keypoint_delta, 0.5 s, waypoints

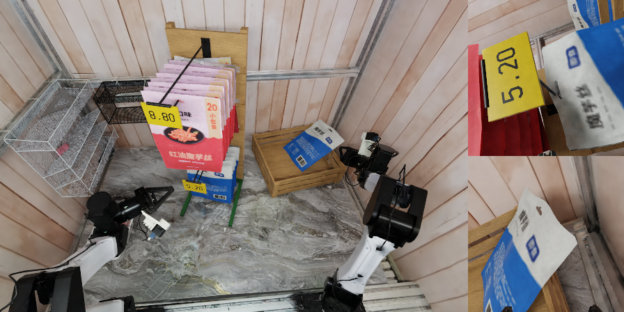R 460 699 639, -10 34 94, 93 36 -3, 50. L -211 604 389, 86 -2 50, -16 93 32, 2. Camera 858, -1 75 66, 100 1 0

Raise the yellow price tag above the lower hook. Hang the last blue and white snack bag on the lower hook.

R506517519496508498504511495 L500500500501495499499504501
